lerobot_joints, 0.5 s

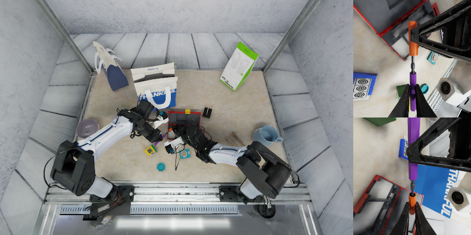R joints 47 99 35 36 0 -90, 302 14 81, 61 65 -45, 31 33 89, 11. L joints -28 97 64 -49 29 10, 246 84 85, -10 -49 -87, -62 -65 44, 10. Camera 0 0 850, 43 0 -90, 0 -100 0
{"right_j1.pos": 47.2, "right_j2.pos": 98.6, "right_j3.pos": 35.2, "right_j4.pos": 36.1, "right_j5.pos": -0.5, "right_j6.pos": -90.2, "right_grip.pos": 13, "left_j1.pos": -28.4, "left_j2.pos": 96.5, "left_j3.pos": 64.1, "left_j4.pos": -49.4, "left_j5.pos": 29.0, "left_j6.pos": 9.7, "left_grip.pos": 11}

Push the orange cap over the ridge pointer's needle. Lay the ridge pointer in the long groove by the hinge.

{"right_j1.pos": 52.0, "right_j2.pos": 98.5, "right_j3.pos": 35.4, "right_j4.pos": 35.6, "right_j5.pos": 4.7, "right_j6.pos": -87.2, "right_grip.pos": 0, "left_j1.pos": -28.3, "left_j2.pos": 96.5, "left_j3.pos": 64.0, "left_j4.pos": -49.4, "left_j5.pos": 28.9, "left_j6.pos": 9.6, "left_grip.pos": 0}
